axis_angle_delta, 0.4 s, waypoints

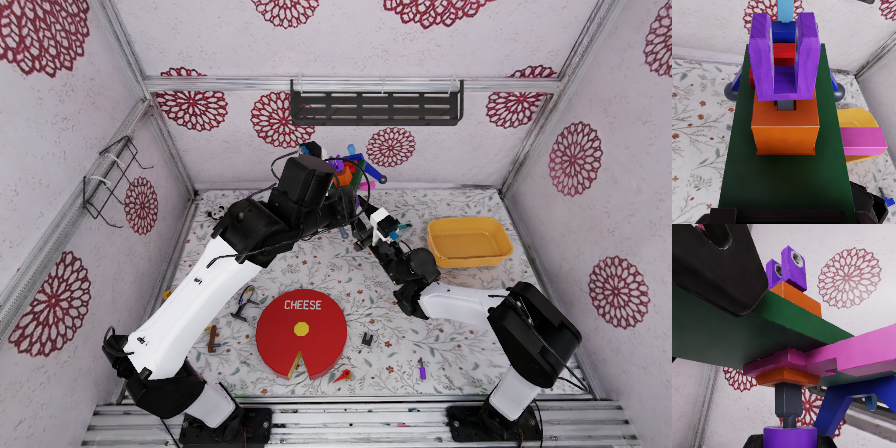R 363 13 355, 67 56 49, 54 -82 20, 24. L 321 52 411, 75 -40 -52, -22 -90 38, 60. Camera -129 61 885, 64 -1 -77, -1 -100 0

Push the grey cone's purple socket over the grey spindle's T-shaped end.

right position: 0.1 0.1 0.0; rotation: 0.17 0.40 0.90 13.8; gripper: 1.2
left position: 0.0 0.0 0.1; rotation: -0.71 -0.24 -0.67 0.6; gripper: 4.8
